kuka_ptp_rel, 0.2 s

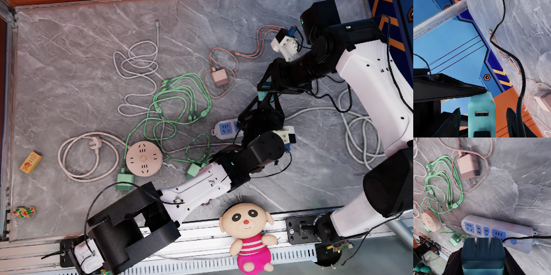R joints 7 111 93 -68 -30 9, 369 -174 137, 1 49 -87, 0 -87 -49, 40. L joints -65 126 77 32 -41 106, 346 -165 132, 90 -37 -22, 0 51 -86, 53. Camera 139 5 768, 18 -2 -98, -9 -100 0

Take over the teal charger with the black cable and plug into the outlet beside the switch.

R: PTP_REL {A1 -0.01, A2 0.02, A3 0.04, A4 -0.07, A5 -0.05, A6 0.04}
R: GRIP(0.0)
L: PTP_REL {A1 0.11, A2 -0.17, A3 0.08, A4 -0.46, A5 0.28, A6 0.08}
L: GRIP(11.0)
